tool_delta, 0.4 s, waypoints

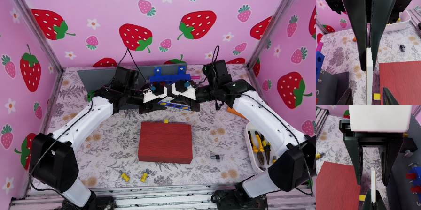R 66 601 414, -86 50 12, 0 -23 97, 4. L 25 629 422, 88 47 12, 1 23 -97, 39. Camera 874, 1 84 55, 100 -1 0

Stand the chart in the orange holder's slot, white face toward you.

R500500500500500500496 L501500500499500500461
